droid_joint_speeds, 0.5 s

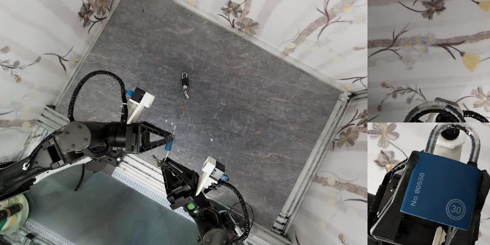R joints 67 56 49 18 2 69, 148 27 417, 42 89 18, 39 0 -92, 17. L joints -35 52 59 -5 29 -86, 207 54 429, 43 -90 1, -12 -4 99, 37. Camera 234 31 920, 5 2 -100, 48 -87 1

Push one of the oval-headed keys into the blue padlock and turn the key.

[0.00, 0.00, 0.00, 0.00, 0.00, 0.00, 1.00, 0.00, 0.00, 0.00, 0.00, 0.00, 0.00, 0.74]
